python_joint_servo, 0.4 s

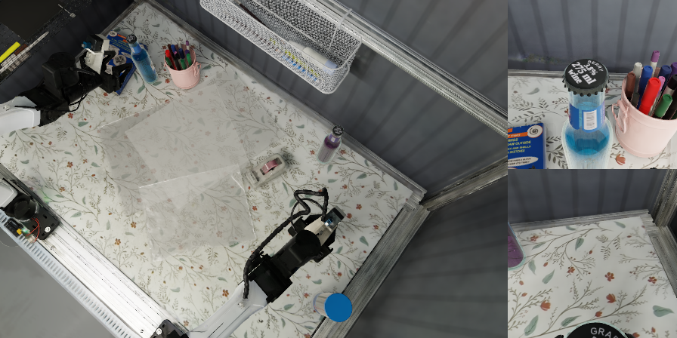R joints -11 92 59 5 0 -1, 475 -391 185, 87 -15 -48, -17 -99 0, 30. L joints 2 92 53 17 0 -1, 483 323 186, 93 3 -37, 3 -100 0, 61. Camera 244 -343 1120, 23 18 -96, 62 -78 0
right.servo_j([-0.199, 1.605, 1.037, 0.081, -0.004, -0.013])
right.gripper.move(0.030)
left.servo_j([0.035, 1.601, 0.924, 0.302, 0.002, -0.010])
left.gripper.move(0.061)

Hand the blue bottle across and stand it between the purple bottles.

right.servo_j([-0.202, 1.545, 1.063, 0.112, -0.003, -0.009])
right.gripper.move(0.000)
left.gripper.move(0.060)
